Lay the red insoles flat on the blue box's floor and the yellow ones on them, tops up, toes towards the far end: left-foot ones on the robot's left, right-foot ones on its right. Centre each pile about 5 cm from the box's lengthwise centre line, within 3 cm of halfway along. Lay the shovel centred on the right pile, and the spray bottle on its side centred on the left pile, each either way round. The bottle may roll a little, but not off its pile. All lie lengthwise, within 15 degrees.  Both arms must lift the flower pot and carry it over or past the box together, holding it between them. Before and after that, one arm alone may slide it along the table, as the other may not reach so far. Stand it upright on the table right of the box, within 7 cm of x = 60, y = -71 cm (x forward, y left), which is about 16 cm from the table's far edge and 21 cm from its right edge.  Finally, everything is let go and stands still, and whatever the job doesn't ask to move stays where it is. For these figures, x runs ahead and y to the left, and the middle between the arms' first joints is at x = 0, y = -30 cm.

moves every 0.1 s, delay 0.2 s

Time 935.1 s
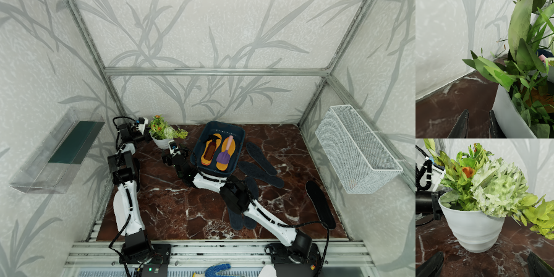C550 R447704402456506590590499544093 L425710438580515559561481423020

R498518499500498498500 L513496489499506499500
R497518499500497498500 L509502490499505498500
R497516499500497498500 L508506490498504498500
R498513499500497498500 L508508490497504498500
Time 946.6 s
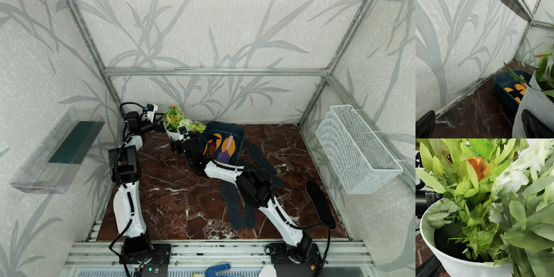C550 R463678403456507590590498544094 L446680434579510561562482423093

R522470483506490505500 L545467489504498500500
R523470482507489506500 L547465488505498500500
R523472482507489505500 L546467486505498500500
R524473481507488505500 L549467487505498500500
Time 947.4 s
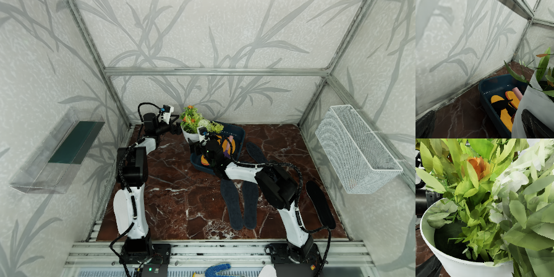C550 R487676398453509588588498547094 L470679429577514563564479426093

R521479480507488504500 L547470485505497499500
R523479480507488504500 L549469485506497499500
R523480479507488504500 L550469485506497499500
R520480479507487503500 L547469485506498499500
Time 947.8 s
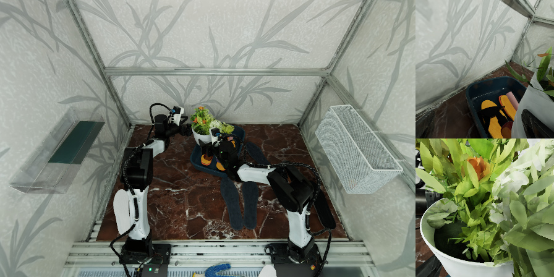C550 R500676396452509587587499549094 L481679427575515565566479428093

R521481479507487503500 L549468484506497499500
R521481478508487503500 L549468484506497498500
R517482478508487503500 L546469484506497498500
R517483478508487502500 L548473486506497498500
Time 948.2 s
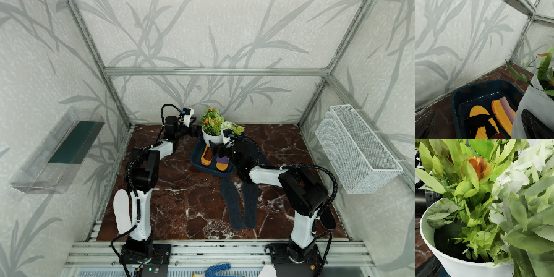C550 R513676394450510586586499550094 L494679424573516566568479430093

R516483478507487502500 L548478488505496499500
R516484478507487502500 L549482489504497499500
R518484477507487502500 L552485488503497499500
R518484477508487502500 L553489488502497499500
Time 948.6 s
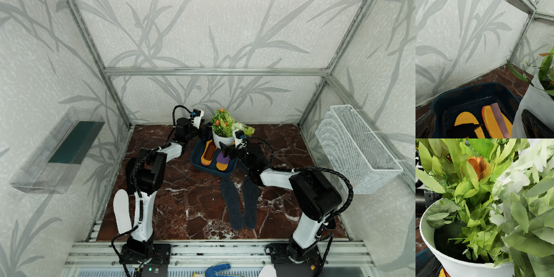C550 R526676392450510586586499551094 L506679422571517568570479432093

R516486477507487502500 L552495488500497500500
R516488477507487501500 L553498487499496500500
R516488477507487501500 L554497486499496500500
R513486477507486501500 L551495486500496500500
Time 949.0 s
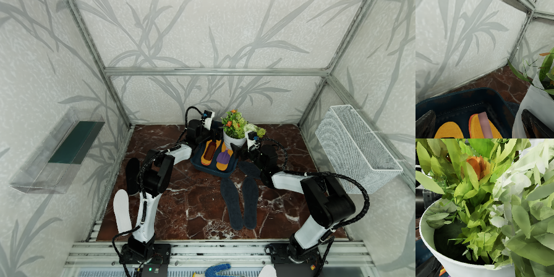C550 R539676391450510586586500551094 L518679420569517571573480434093

R513486477508486501500 L552494485500497499500
R513486477508486501500 L553495483500497500500
R510487477508486500500 L552497483500497500500
R512488477508486500500 L553498482500496500500
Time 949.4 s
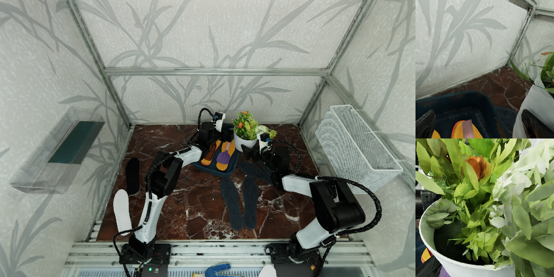C550 R552676389450510586587500550094 L531679418566518573575480437093

R512488477508486500500 L554498481499497500500
R509489477507486500500 L552499481499497500500
R509489477508486499500 L553500479499497500500
R509490477508485499500 L554501478499497500500
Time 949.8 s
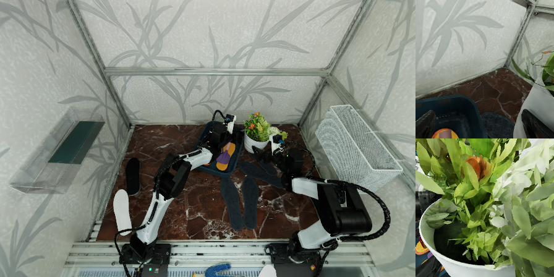C550 R566677387452510587588501548094 L544680415563518576578481440093

R506491477507485499500 L551502478499497501500
R507495477506485499500 L552505477498497501500
R506499478506485499500 L552506476498497501500
R503502479505485499500 L550506476498497501500
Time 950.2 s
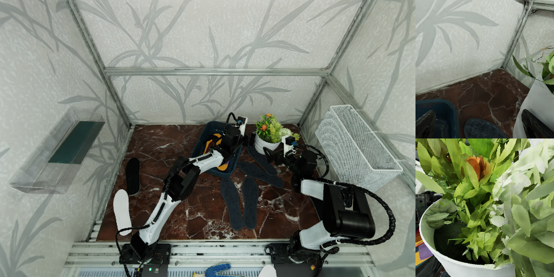C550 R579677386454510588589501546094 L556681413560518578580481443093

R504506479505485499500 L550511475498497501500
R504509480506485499500 L551515473498496501500
R499510480505485499500 L546515474498497501500
R496517481505486498500 L544521473499498501500
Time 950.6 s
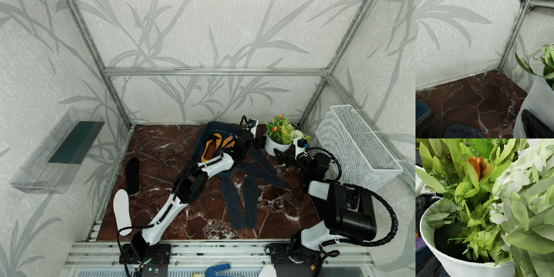C550 R592678384457509590590500543094 L569683410557518580582480446093

R493522481506486498500 L542524473500498500500
R487530482506485498500 L536525476501499499500
R481535483505485498500 L532527476502500498500
R473533484504484498500 L524527478
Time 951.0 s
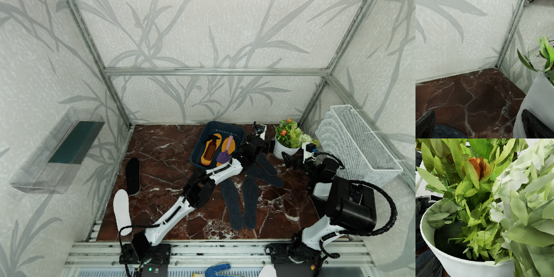C550 R602686382461508592592500540094 L578691408555518582583480449093

R470527485505483498500 L520522480502502498500
R468521485506483498500 L518517480502502498500
R467517484507483498500 L518515480503502498500
R467510484506483498500 L517509480503502497500
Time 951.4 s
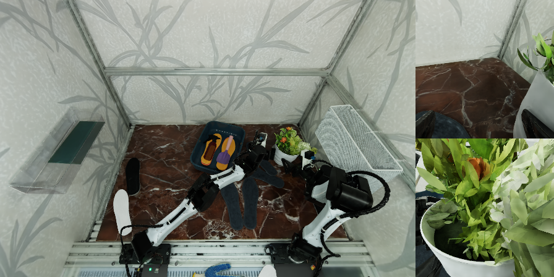C550 R603698382461510591592502539094 L580704407553521582584480450093

R467509485505484498500 L517506480503502497500
R467508486505483498500 L517505480503502498500
R467510486504483499500 L516508480502502499500
R467511486502484500500 L516511480
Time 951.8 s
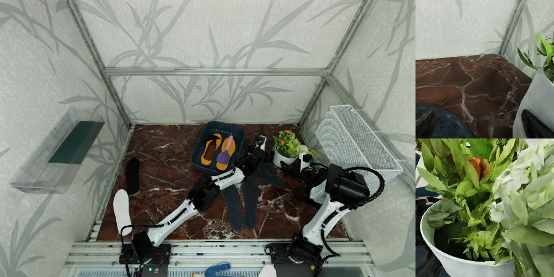C550 R604702381461509592592501539094 L580708407554520582584479450093

R467507486502484500500 L516508480502502500500
R467504487502484500500 L516505481502502500500
R467504487502484500500 L515505481501502501500
R467505487502484500500 L515507481501502501500
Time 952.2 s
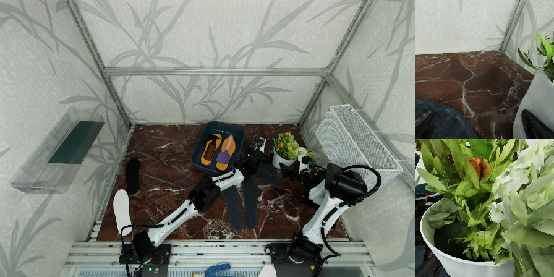C550 R604706381461510592592502539094 L580712406554521582584480450093

R467506487501484501500 L515509481501502502500
R467506487501484501500 L515508481501502502500
R467506487501484501500 L515507481501502502500
R467506487500484501500 L515503481501502502500
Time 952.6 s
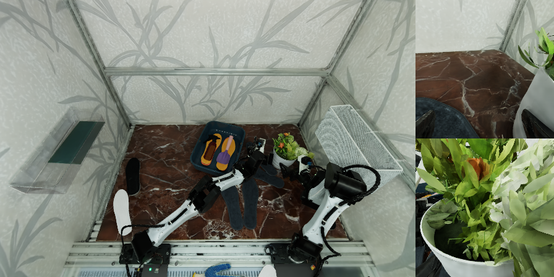C550 R604706381461509592592501539094 L580714406554521582584480450093

R467505487500484502500 L515501482501502502500
R467505487499484502500 L515500482501502501500
R467505487499484502500 L515500482502502501500
R467506487499484502500 L515500482502502501500
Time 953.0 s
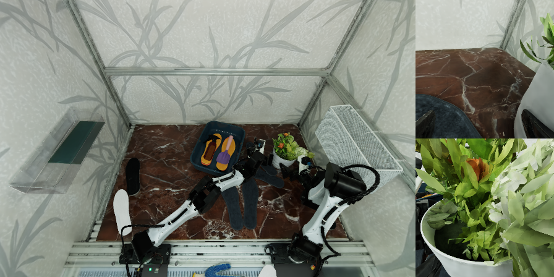C550 R604706381461509592592501539094 L580714406554521582584480450093

R467506487499484502500 L515500482501502502500
R472511487497487503500 L509491489503500499500
R477517487494490504500 L504481497504497496500
R481517488494492504500 L496470503505495495500
R485517488494494504500 L489460509506494494500
R488518489494496503500 L481449515507492493500
R489517490494496503500 L481446516506492493500
R492517491494498503500 L474434523508489492500
R492517491494498503500 L475437524508489492500
R494517491494499503500 L468434528508488492500
